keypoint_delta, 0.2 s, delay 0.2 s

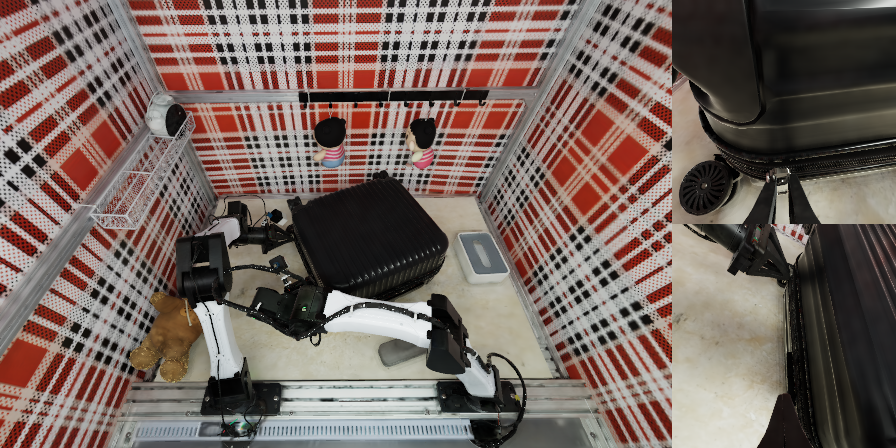R -102 679 350, -11 63 77, 89 -28 36, 0. L -165 771 576, 86 44 24, 27 0 -96, 8. Camera 878, -1 77 64, 100 1 0

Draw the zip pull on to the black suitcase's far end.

R495544501545472527545466520 L500500500498500508502500493
